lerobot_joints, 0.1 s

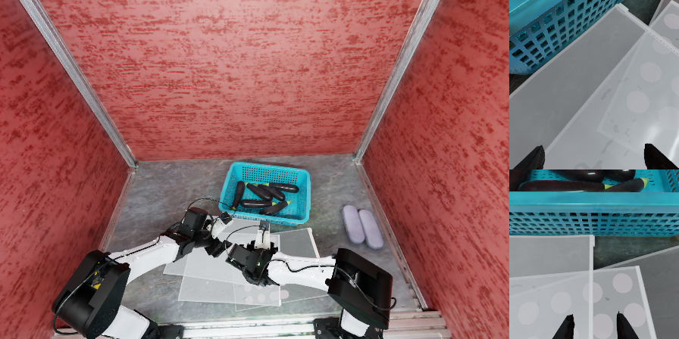R joints 62 98 54 -26 44 63, 265 -60 74, 74 -13 -66, -16 -99 1, 30. L joints -26 92 42 -3 19 22, 305 88 50, 36 -54 -76, -82 -57 1, 74. Camera -62 -28 881, 64 -1 -77, -4 -100 -1
{"right_j1.pos": 62.2, "right_j2.pos": 98.2, "right_j3.pos": 53.9, "right_j4.pos": -26.4, "right_j5.pos": 43.8, "right_j6.pos": 63.4, "right_grip.pos": 33, "left_j1.pos": -26.5, "left_j2.pos": 91.5, "left_j3.pos": 41.8, "left_j4.pos": -3.5, "left_j5.pos": 18.8, "left_j6.pos": 22.0, "left_grip.pos": 81}

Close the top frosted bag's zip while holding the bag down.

{"right_j1.pos": 57.5, "right_j2.pos": 105.4, "right_j3.pos": 49.5, "right_j4.pos": -3.8, "right_j5.pos": 50.7, "right_j6.pos": 52.8, "right_grip.pos": 32, "left_j1.pos": -24.9, "left_j2.pos": 96.9, "left_j3.pos": 36.6, "left_j4.pos": 6.4, "left_j5.pos": 19.3, "left_j6.pos": 23.0, "left_grip.pos": 80}
